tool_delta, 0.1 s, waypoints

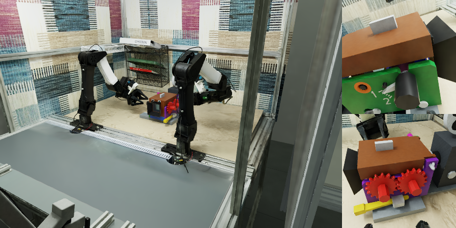R 107 404 1232, -69 28 67, 70 0 72, 44. L -166 471 1391, 88 15 -45, -47 29 -83, 46. Camera 576, 0 37 93, 100 0 0

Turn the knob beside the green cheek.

R500500500501500500501 L493506510495499474499
